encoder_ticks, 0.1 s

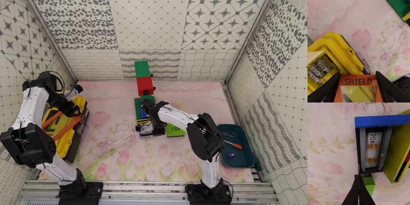R joints 41 112 84 -58 3 -56, 290 -59 65, 8 0 -100, 99 12 8, 2. L joints 17 98 95 -76 11 53, 341 381 200, 24 -14 -96, -59 -81 -2, 79. Camera -120 -50 883, 60 2 -80, 2 -100 0
2518,3324,3002,1393,2087,1410,2,2247,3164,3128,1180,2168,2646,79

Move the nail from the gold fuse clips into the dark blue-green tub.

2475,3230,2936,1415,2094,1384,0,2262,3144,3096,1164,2164,2673,79
